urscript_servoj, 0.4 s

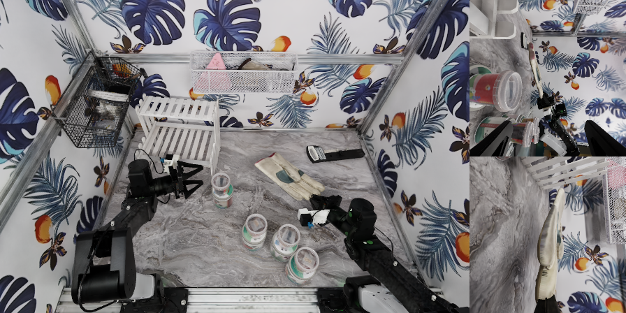R joints 7 52 14 20 -24 -85, 295 -202 155, 81 50 -29, 36 -5 93, 0. L joints 5 81 38 26 73 -74, 333 177 220, 38 -92 -10, 4 -9 100, 78. Camera -118 61 892, 62 0 -78, 0 -100 0
servoj([0.1153, 0.9013, 0.2494, 0.3417, -0.4178, -1.4766]) # right
rq_move(255) # right
servoj([0.0913, 1.4200, 0.6580, 0.4616, 1.2736, -1.2840]) # left
rq_move(46) # left

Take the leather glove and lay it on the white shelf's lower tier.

servoj([0.1039, 1.1542, 0.4295, 0.6083, -0.8139, -1.5688]) # right
servoj([0.0692, 1.4663, 0.6240, 0.8272, 1.3315, -1.5691]) # left
rq_move(49) # left
